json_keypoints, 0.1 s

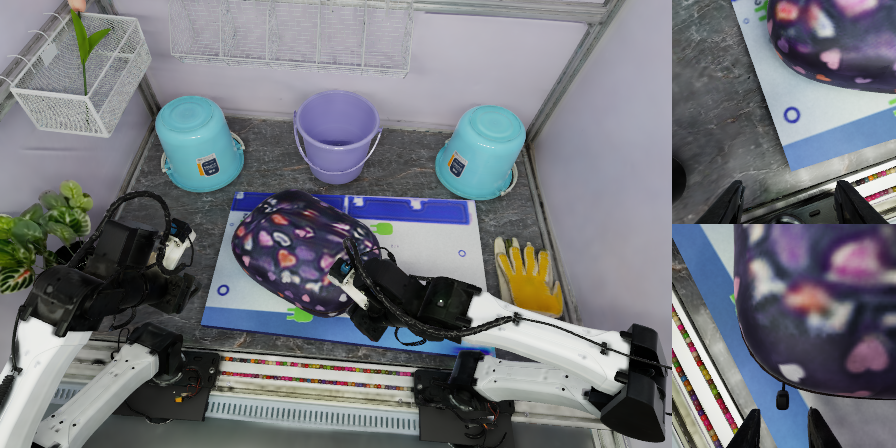R 116 -69 135, 29 47 -83, 85 -52 0, 31. L 122 260 182, 47 -17 -86, -34 -94 0, 57. Camera -154 -32 865, 53 2 -85, 7 -100 2
{"right": {"points": [81.4, -125.1, 234.9, 94.5, -55.2, 134.9, 138.1, -82.0, 135.0]}, "left": {"points": [65.3, 280.5, 286.1, 108.8, 223.4, 182.4, 135.1, 296.0, 182.3]}}

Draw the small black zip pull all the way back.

{"right": {"points": [81.0, -122.3, 215.9, 95.0, -53.6, 115.2, 137.8, -81.5, 115.1]}, "left": {"points": [65.3, 280.6, 285.8, 108.7, 223.1, 182.2, 135.3, 296.4, 182.1]}}
